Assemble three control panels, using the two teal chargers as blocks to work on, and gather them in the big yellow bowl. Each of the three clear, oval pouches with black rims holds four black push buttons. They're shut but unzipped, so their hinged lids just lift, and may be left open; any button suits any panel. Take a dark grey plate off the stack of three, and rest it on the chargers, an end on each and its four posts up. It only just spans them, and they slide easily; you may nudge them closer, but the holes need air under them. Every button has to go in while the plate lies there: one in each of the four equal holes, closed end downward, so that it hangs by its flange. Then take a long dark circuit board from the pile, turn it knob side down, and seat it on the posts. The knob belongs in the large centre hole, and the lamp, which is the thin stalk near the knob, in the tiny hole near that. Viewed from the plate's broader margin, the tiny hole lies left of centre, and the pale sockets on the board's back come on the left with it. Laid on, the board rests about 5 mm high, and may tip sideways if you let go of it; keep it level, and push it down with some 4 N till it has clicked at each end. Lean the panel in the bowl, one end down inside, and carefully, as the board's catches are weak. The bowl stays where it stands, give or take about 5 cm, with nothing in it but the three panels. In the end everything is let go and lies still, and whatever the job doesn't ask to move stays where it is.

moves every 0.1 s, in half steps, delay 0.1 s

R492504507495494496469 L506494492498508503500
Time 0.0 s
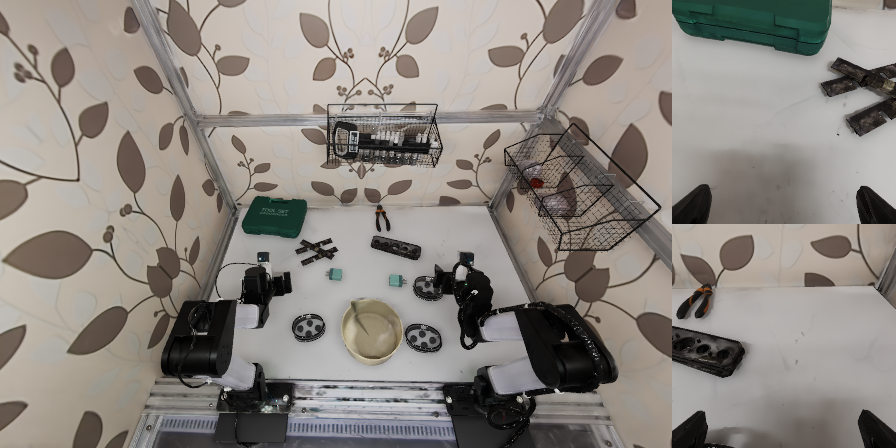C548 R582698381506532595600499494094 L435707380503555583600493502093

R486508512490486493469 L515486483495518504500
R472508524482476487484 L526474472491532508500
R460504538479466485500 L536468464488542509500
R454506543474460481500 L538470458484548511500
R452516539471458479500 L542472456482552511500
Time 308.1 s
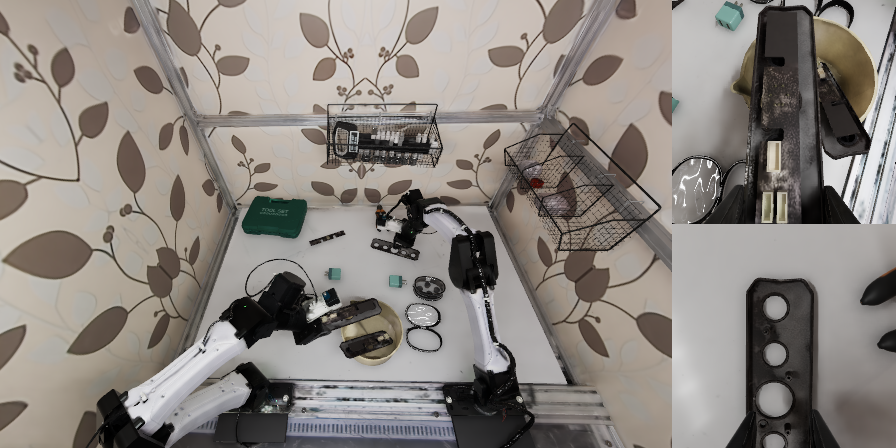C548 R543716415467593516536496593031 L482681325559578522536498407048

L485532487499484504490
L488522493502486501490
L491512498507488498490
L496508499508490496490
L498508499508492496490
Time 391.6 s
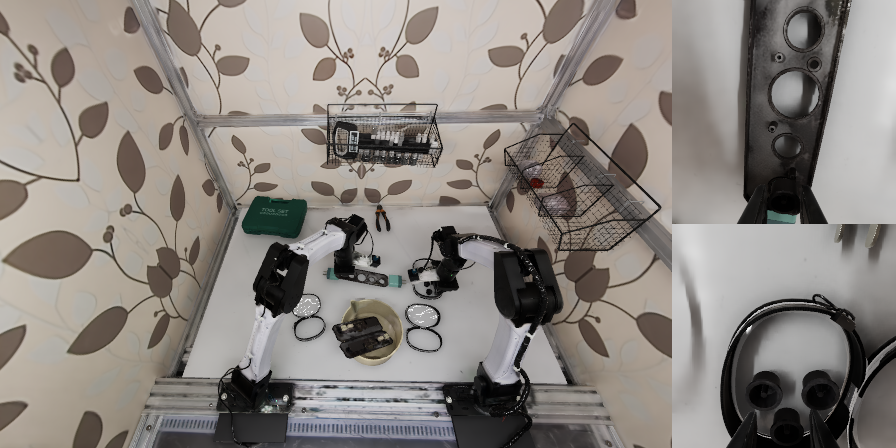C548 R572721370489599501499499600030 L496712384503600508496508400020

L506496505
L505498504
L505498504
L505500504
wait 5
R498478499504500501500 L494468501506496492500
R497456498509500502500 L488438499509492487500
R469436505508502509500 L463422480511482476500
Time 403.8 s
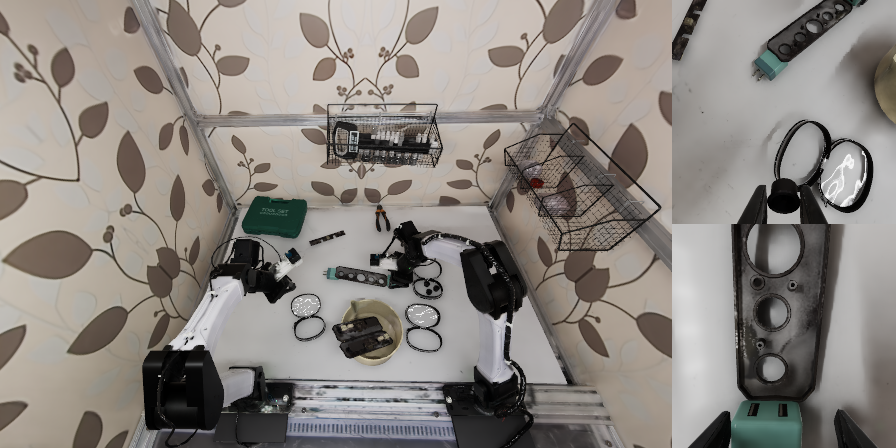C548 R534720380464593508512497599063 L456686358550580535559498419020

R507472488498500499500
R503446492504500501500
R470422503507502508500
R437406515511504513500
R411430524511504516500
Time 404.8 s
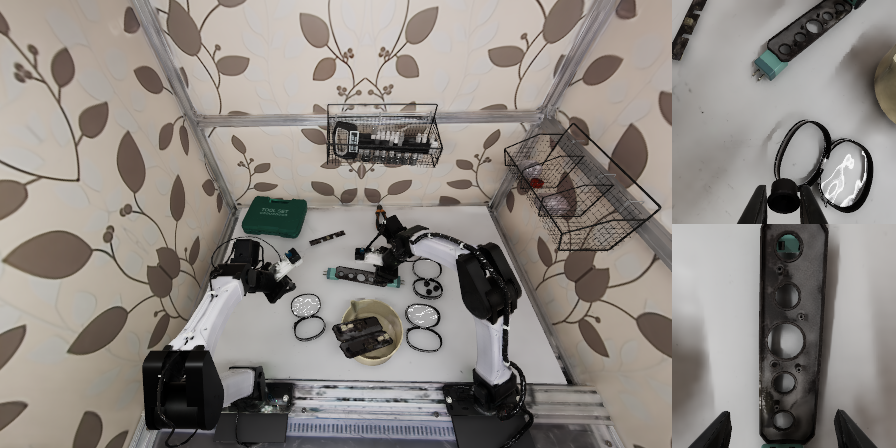C548 R520712380459591509513496599063 L456686358550580535559498419020

R450496520505502514500
R455494521505500514500
R461494519503500512500
R463496520503500510500
R464494518503500510500
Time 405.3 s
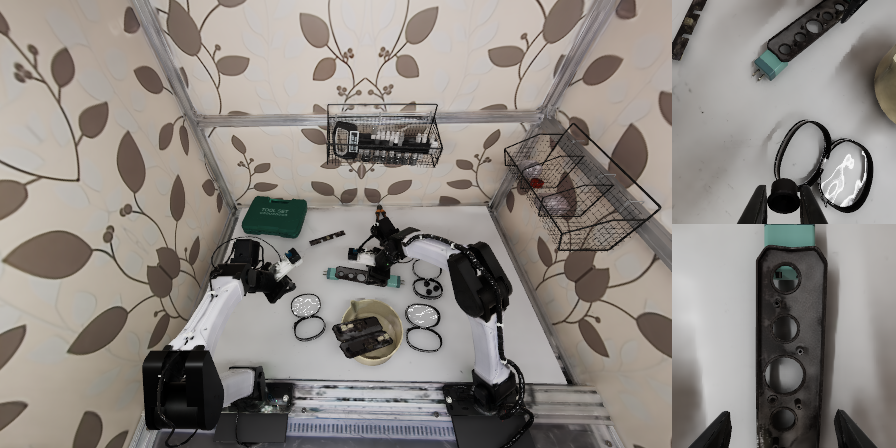C548 R514714381457590510514496599063 L456686358550580535559498419020

R464494516504500511500
R468494513504500511500
R473494513503498510500
R479496512501498508500
R483496513502498507500
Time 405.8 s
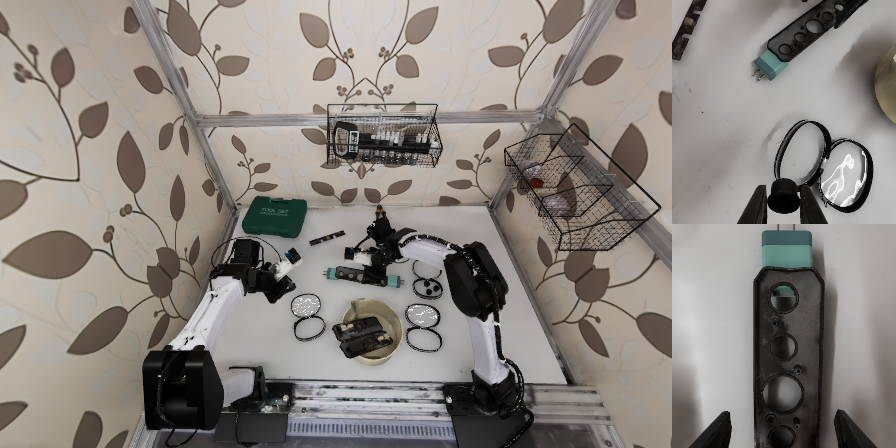C548 R511714381455589510515496599063 L456686358550580535559498419020

R483494513502498507500
R483492513502498507500
R483492513502498507500
R486494509502500507500
R491496506
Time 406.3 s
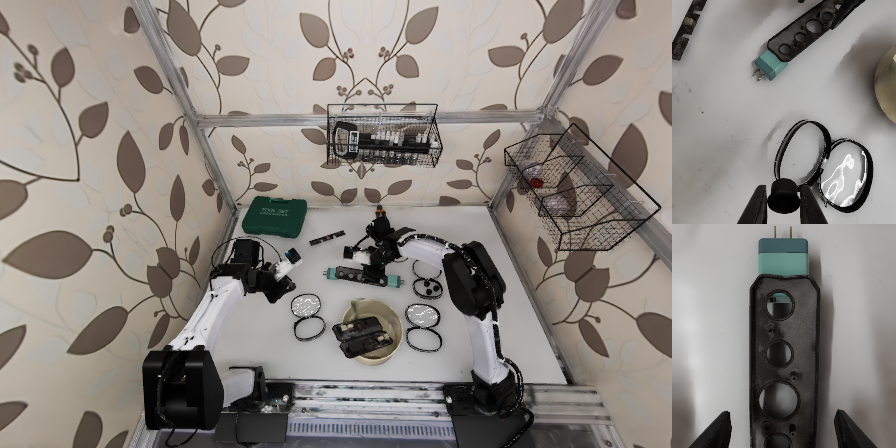C548 R509714383454588510514496599063 L456686358550580535559498419020

R495498504
hold
hold
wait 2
R503512500
R504520501497500500500
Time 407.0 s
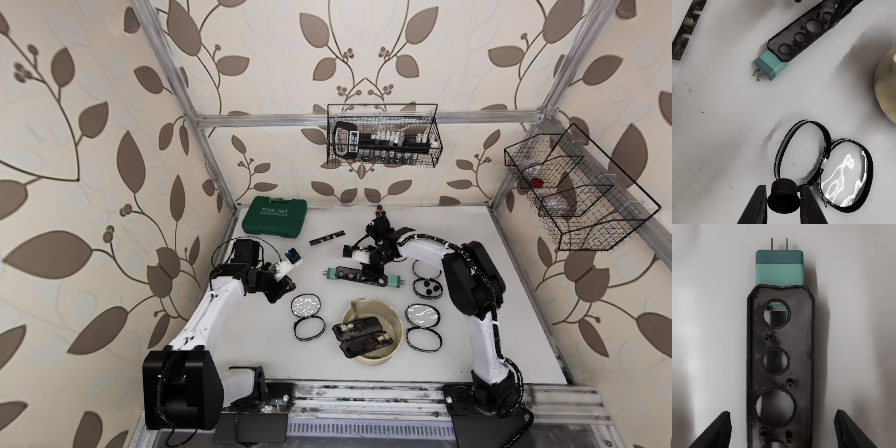C548 R508713383452587511515495599063 L456686358550580535559498419020

R506522499
R507526498
R508524496497500498500
R508524496
R509528494495500496500
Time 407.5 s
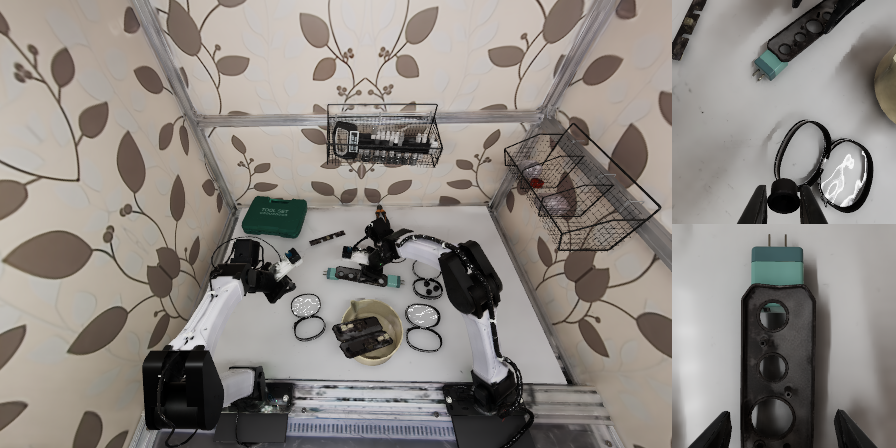C548 R508716384451587511514496599063 L456686358550580535559498419020

R512530494494500495500
R512528494494500495500
R511520496
R510510497
R510504497
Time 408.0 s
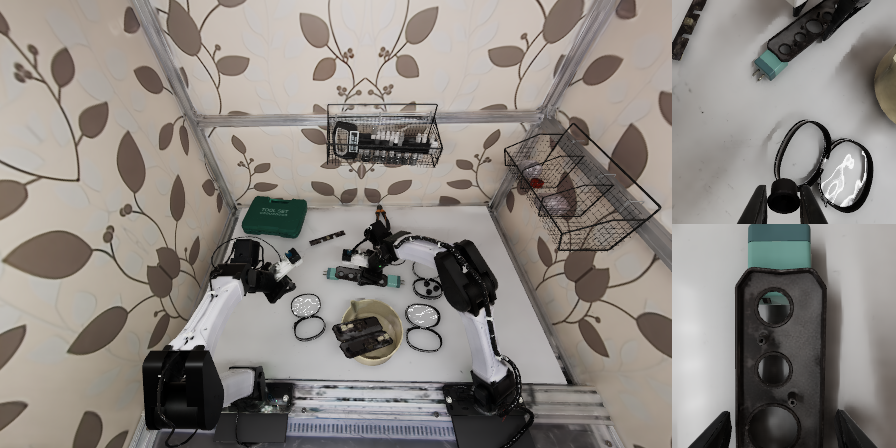C548 R508720383453588508514498599063 L456686358550580535559498419020

R508502496
R507502498
R508504496
R506502495
R505502494
R504504495
R504502495
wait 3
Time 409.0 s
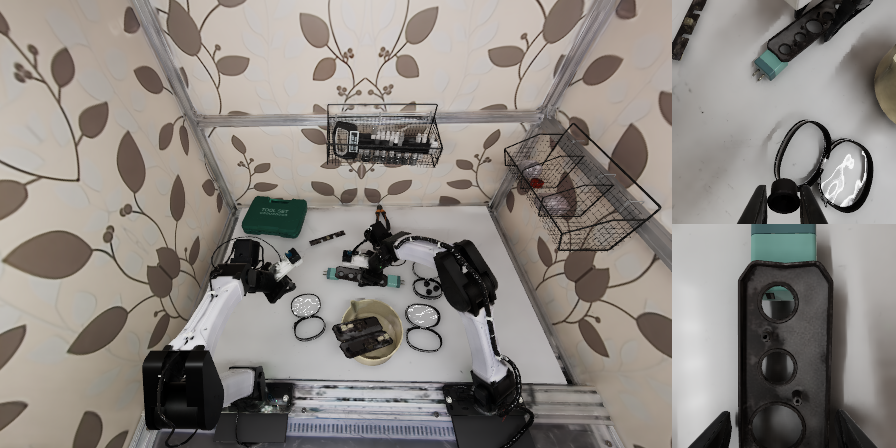C548 R508721383453588508514499599063 L456686358550580535559498419020

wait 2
R500498503502502501494
R500498503502502501494
R500496503502502501488
R498492506503502502488
R498492506502502501488
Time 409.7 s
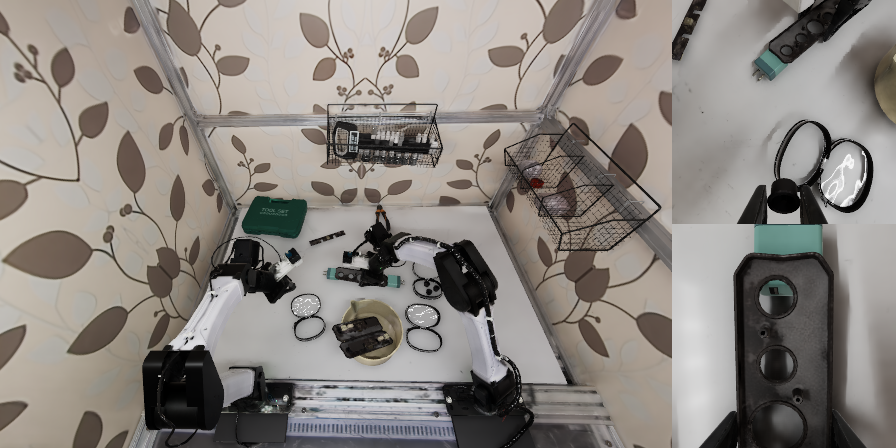C548 R509721382454588507514499599051 L456686358550580535559498419020

R499492504502500501490
R499492504502500501494
R499494504502500501494
R498494503502500501494
R499494504502500501504
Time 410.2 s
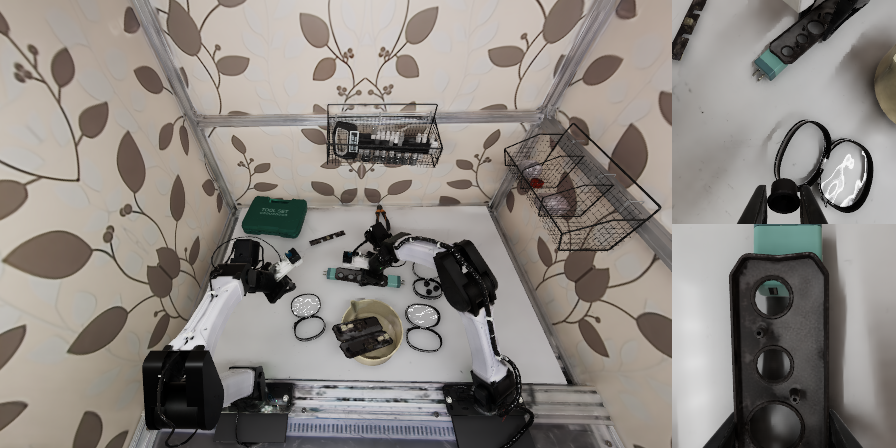C548 R509721382454588507514499599050 L456686358550580535559498419020

R494484501501500498500
R491474498501500496500
R493468500500500490500
R496466502502502484500
R507470498501502478500
R518478489501502476500
R519488487500502480500
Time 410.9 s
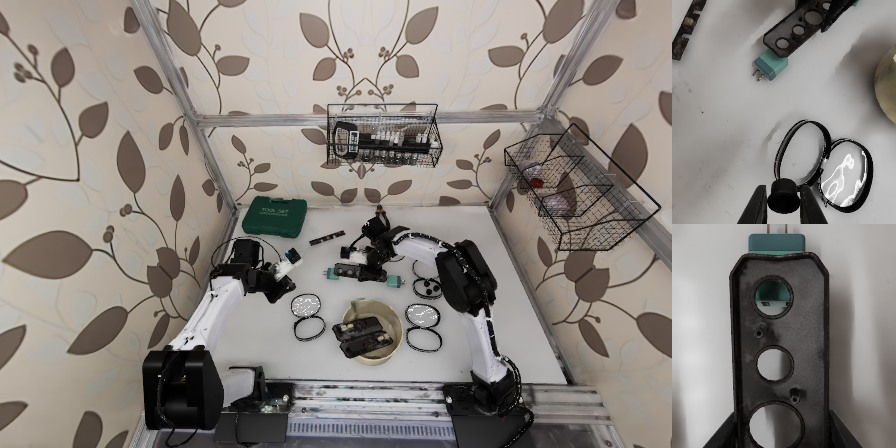C548 R508716383458590508514498599050 L456686358550580535559498419020

R517492490498502486500
R508490496502500491500
R503490500502500494500
R500490500
R499488502
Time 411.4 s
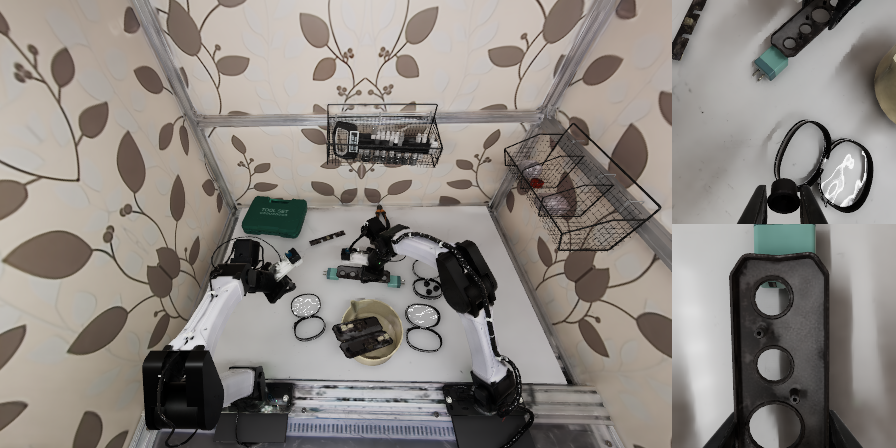C548 R511716382463593507515499599050 L456686358550580535559498419020

R497490500
R497492500
R498494499
hold
hold
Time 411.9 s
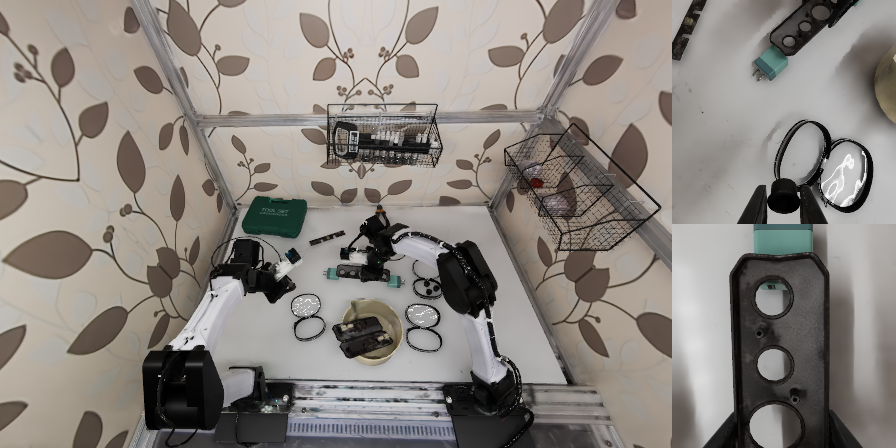C548 R511715382465593508515497599050 L456686358550580535559498419020

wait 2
R499506502
R500514500498502499500
R500518500497504498500
R500524500497504498500
R500530500495504496500
R500530500495504496500
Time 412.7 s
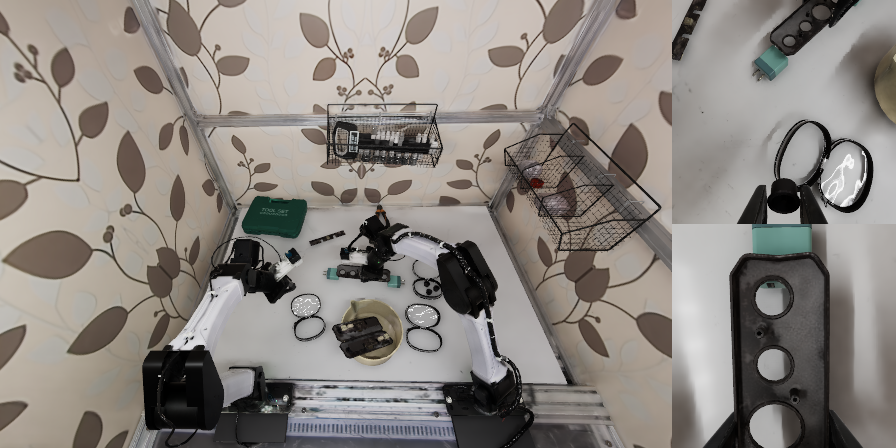C548 R511715382465593508516497599050 L456686358550580535559498419020

R500530500495502496500
R500530500
R500530500
R501532498
R501534498495502496500
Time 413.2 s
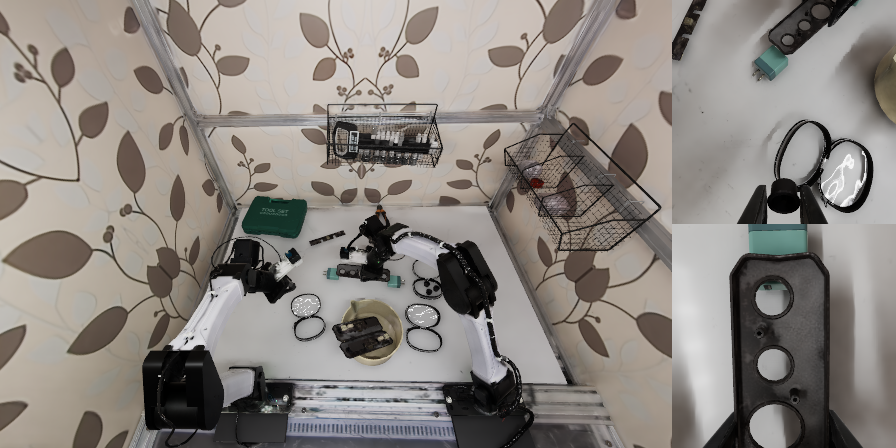C548 R511715382466593509517497599050 L456686358550580535559498419020

R502532497
R502524497
R501514498
R501506498
R502506497
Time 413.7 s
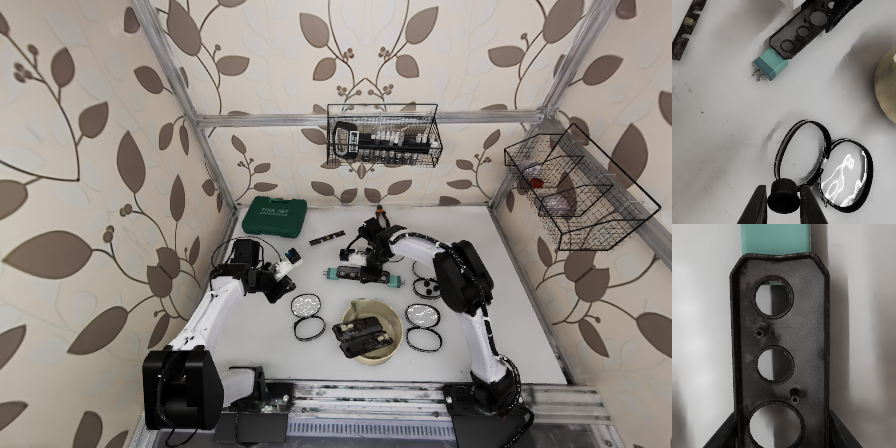C548 R511718383467594507517498598050 L456686358550580535559498419020

R502504497
R502504497
R504504495
R504504495
R504504495
hold
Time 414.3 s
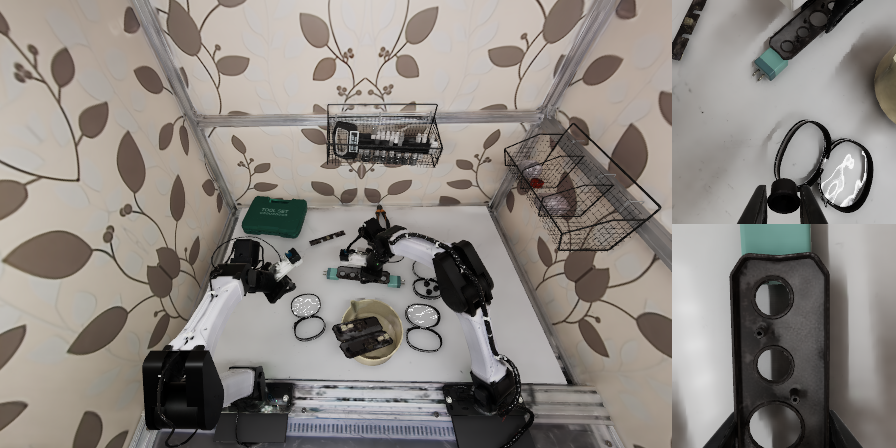C548 R511718382467594507517498598050 L456686358550580535559498419020

hold
hold
R500500500500498500514
R500500500500498500510
R500500500500500500506
hold
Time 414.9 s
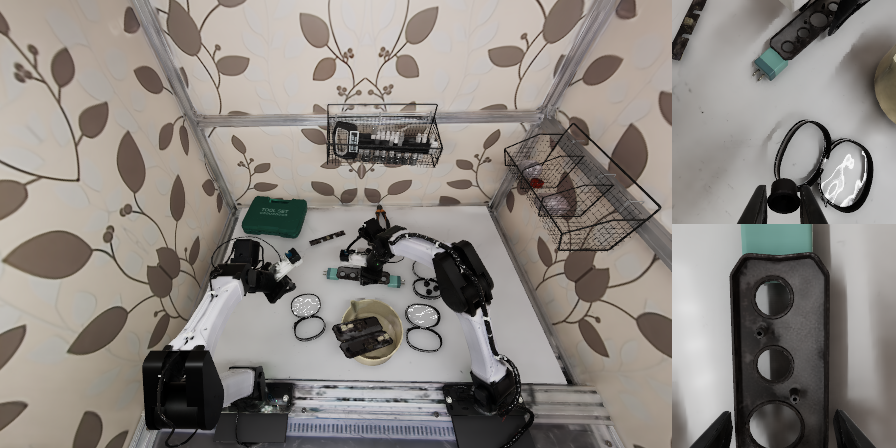C548 R511719382467594507517499598061 L456686358550580535559498419020

hold
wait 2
R504472501503500502500 L513508509500506507500
R507442500506500505500 L527516517501512513500
R527422497508498503500 L540520530500518520500
R544400495508496503500 L542516544503520522500
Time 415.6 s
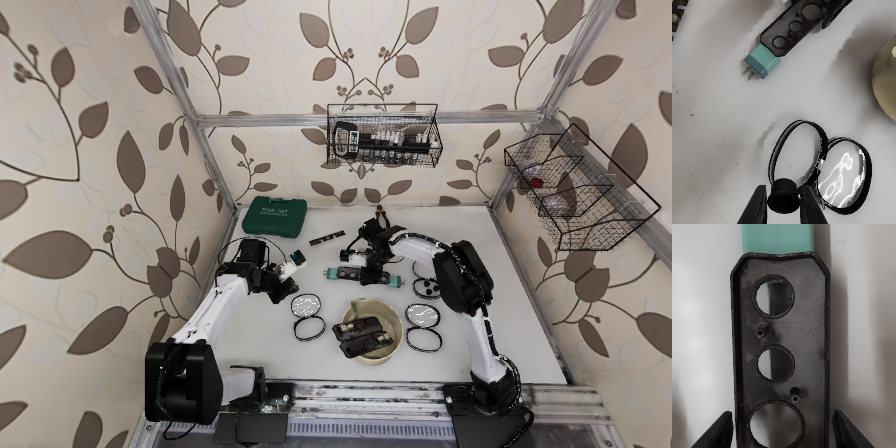C548 R511717381467594507517499599061 L460690358548583528554497416020

R554388495510496503500 L542508554507520525500
R574414495509496502500 L541510552507520525500
R588448488506494499500 L542512548507520525500
R596476481502492497500 L541516545507520525500
R569482487504492498500 L527508537506514519500
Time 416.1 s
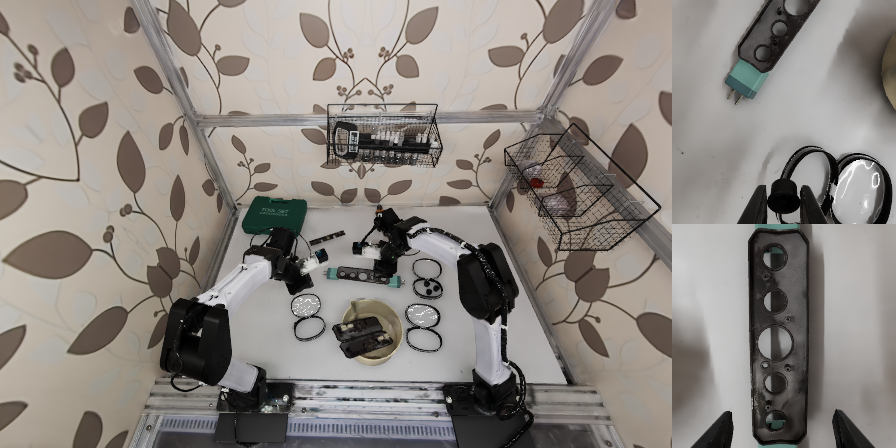C548 R523706381468594509516496599061 L469694365540589521541503409020

R563480489507490500500 L526508536506516519500
R566476491509490502500 L530510537505518521500
R578478488510490500500 L542516538502522524500
R564474497510492503500 L531514525500518520500
R564476497512490501500 L525516523499516522500
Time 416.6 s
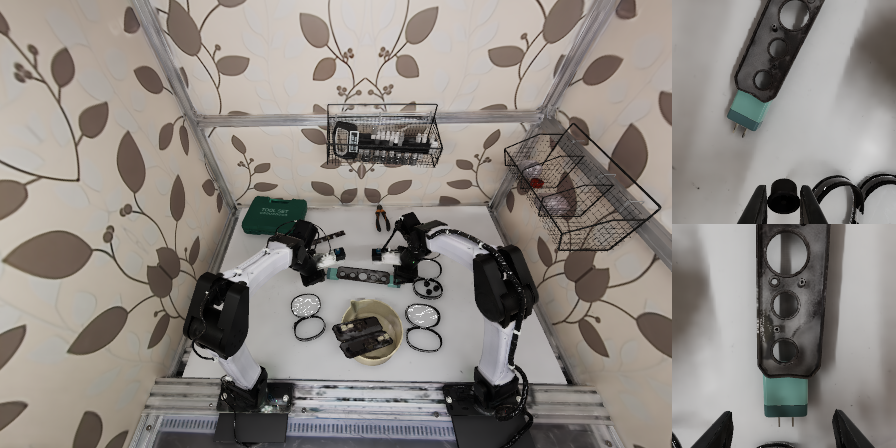C548 R541709376471596506514498599061 L479699372530594517527509404020

R565480496512490501500 L525516526498518523500
R579484491510490500500 L536520532497522525500
R565480496509492502500 L529518521497518520500
R564482497510490500500 L524518518496518522500
R565486493510490500500 L525516521496518522500
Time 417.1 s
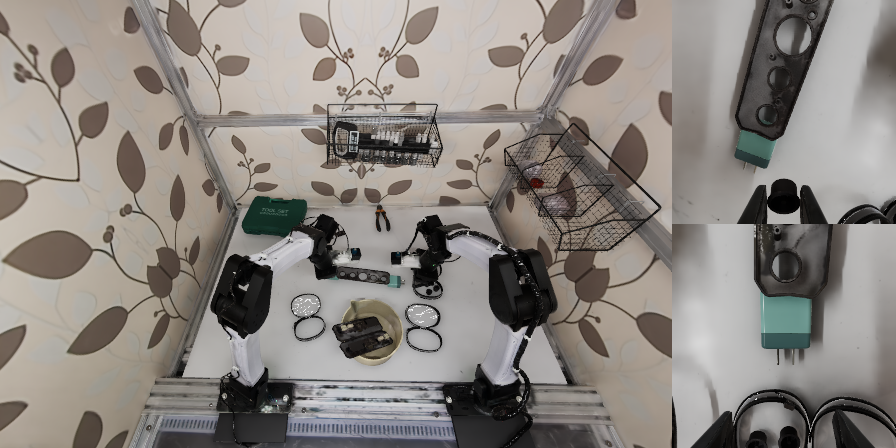C548 R555710375473596507512496599061 L486702377520597513516510402020

R571490488508490499500 L531518528498520523500
R565488493508492499500 L526520519496518522500
R551492498510492500500 L516524509496514519500
R534496498510492500500 L508522506495512516500
R527498497508494499500 L504520505496510512500
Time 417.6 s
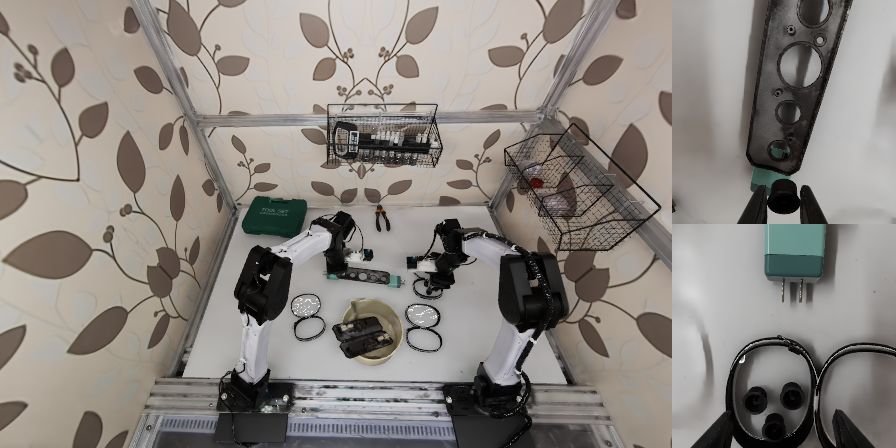C548 R566713373474596506509496600061 L492706382513599512505511401020

R523494502508496499500 L504518505497508510500
R521492505510496500500 L504516505497506510500
R521492505507498500500 L505514504498506509500
R520494503507498500500 L506514505497506508500
R518494503506498499500 L505514504497506508500
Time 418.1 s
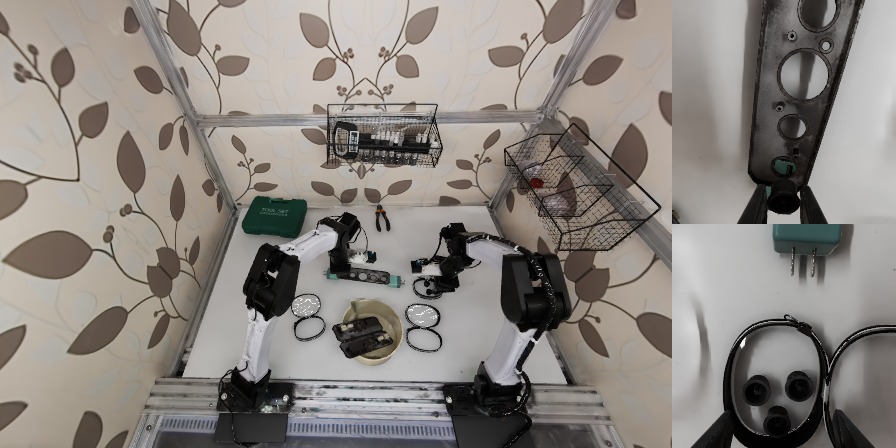C548 R569716372474596507507495600061 L494709384508599510501510401020

R517498500 L505512506497506508500
R514494501 L502510501498504506500
R512492501 L498506499496504505500
R509492502 L497504498
R507490500 L495504496
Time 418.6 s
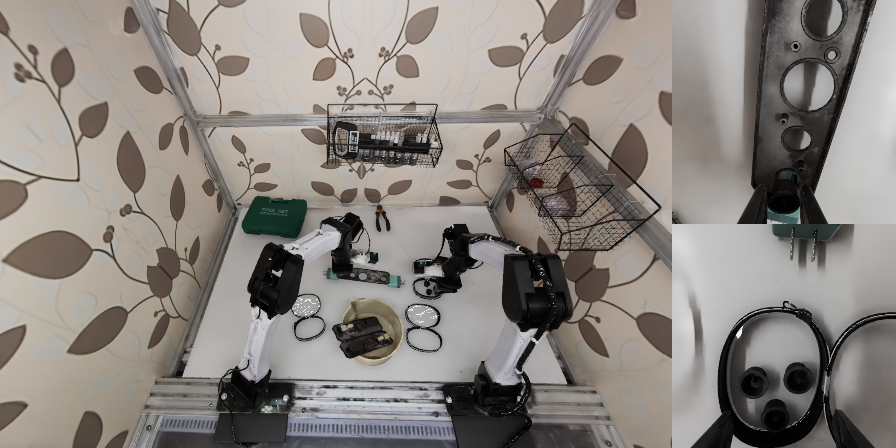C548 R571717372474596507506494600061 L495710385507599510499511401020

R507490500 L497504498
R506490499 L497504498
R506492499 L497504498
R503492500 L497502498
R503490500
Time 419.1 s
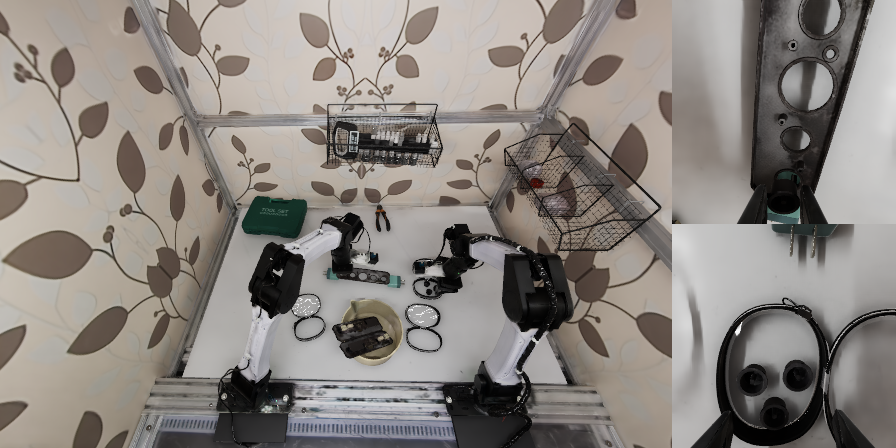C548 R572717372474596507506494600061 L495710385507599509498510400020

R502490501
R500494500
hold
hold
hold
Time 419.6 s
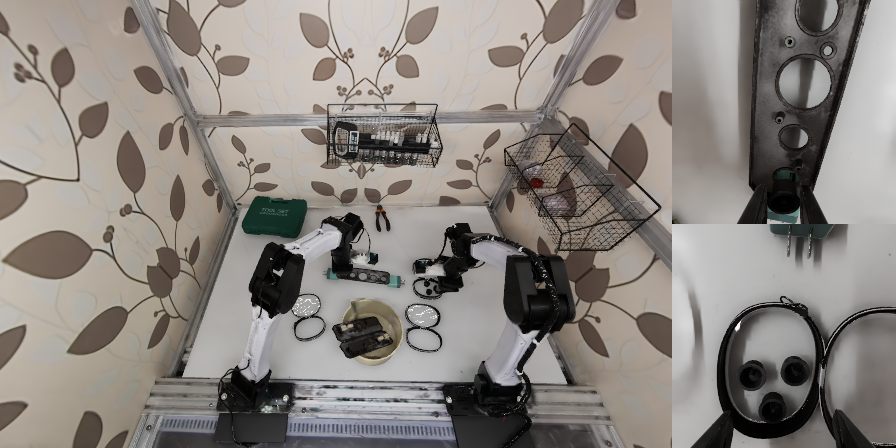C548 R572716372474596509506493600061 L495710385506599509497509400020

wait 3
R500500500500500500494
R500500500500500500494
R500500500500500500488
R500500500500500500488
R500500500500500500488
R500500500500500500488
